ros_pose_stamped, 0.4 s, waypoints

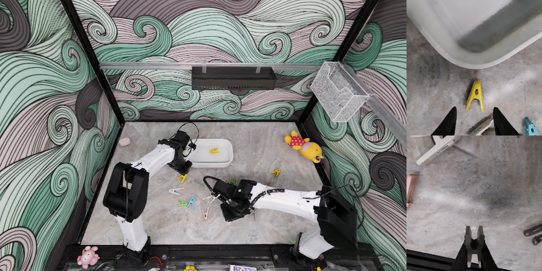R 144 -53 55, 5 4 -100, 29 -96 -2, 15. L 352 163 71, 19 -12 -97, -57 -82 -1, 43. Camera -118 74 872, 65 -1 -76, 0 -100 1
right_pose: {position: {x: 0.1442, y: -0.0532, z: 0.0547}, orientation: {x: -0.989, y: -0.145, z: -0.026, w: 0.015}}
right_gripper: {position: 0.0154}
left_pose: {position: {x: 0.3521, y: 0.1628, z: 0.0714}, orientation: {x: 0.949, y: -0.295, z: 0.111, w: 0.028}}
left_gripper: {position: 0.0430}

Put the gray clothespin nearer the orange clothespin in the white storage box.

right_pose: {position: {x: 0.3103, y: -0.0240, z: 0.0971}, orientation: {x: -0.945, y: -0.281, z: -0.159, w: 0.045}}
right_gripper: {position: 0.0000}
left_pose: {position: {x: 0.3385, y: 0.1708, z: 0.0531}, orientation: {x: 0.938, y: -0.329, z: 0.103, w: 0.038}}
left_gripper: {position: 0.0472}
